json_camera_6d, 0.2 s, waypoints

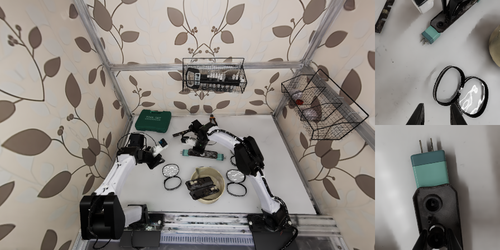R 57 167 974, -20 60 78, 31 -71 63, 20. L -141 181 835, 52 25 82, 59 58 -56, 28. Camera 887, -4 -66 -75
{"right": {"position": [0.057, 0.167, 0.974], "rotation": [-0.930, -0.364, 0.046, 0.310, -0.712, 0.630], "gripper": 0.020}, "left": {"position": [-0.141, 0.181, 0.835], "rotation": [0.617, -0.771, -0.156, 0.590, 0.585, -0.557], "gripper": 0.028}}

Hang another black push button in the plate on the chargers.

{"right": {"position": [0.057, 0.167, 0.974], "rotation": [-0.930, -0.365, 0.046, 0.310, -0.712, 0.630], "gripper": 0.033}, "left": {"position": [-0.141, 0.181, 0.835], "rotation": [0.617, -0.771, -0.157, 0.590, 0.585, -0.557], "gripper": 0.028}}
